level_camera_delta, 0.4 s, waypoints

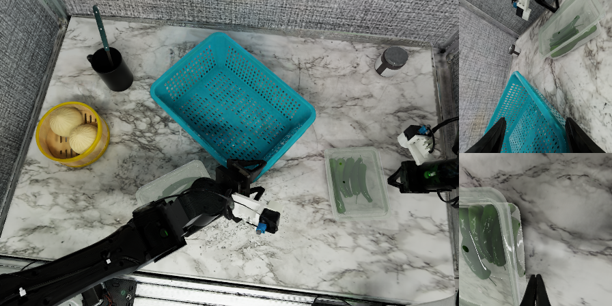R 391 698 138, -29 95 9, 96 29 3, 0. L 59 599 126, 76 42 50, 0 76 -64, 65. Camera 756, 0 96 29, 100 0 0

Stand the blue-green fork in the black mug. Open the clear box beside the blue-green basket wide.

R500500500500500500500 L607576484506522518500
